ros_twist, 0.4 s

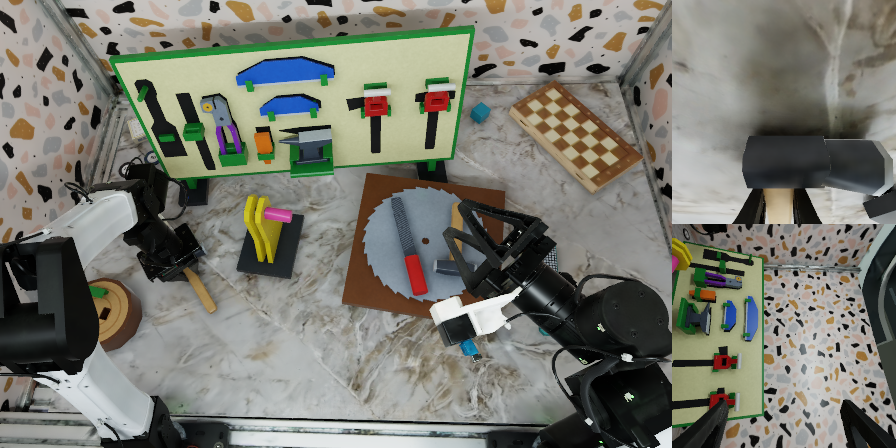R 235 -128 346, 69 72 10, -8 -6 100, 84. L 297 314 16, -9 -13 -99, 60 -80 5, 18. Camera -13 -21 860, 44 7 -90, 3 -100 -6

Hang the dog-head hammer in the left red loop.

right_twist: {linear: {x: 0.000, y: 0.000, z: 0.000}, angular: {x: 0.00, y: 0.00, z: 0.00}}
right_gripper: {position: 0.084}
left_twist: {linear: {x: 0.000, y: -0.001, z: 0.085}, angular: {x: 0.00, y: 0.01, z: 0.00}}
left_gripper: {position: 0.000}
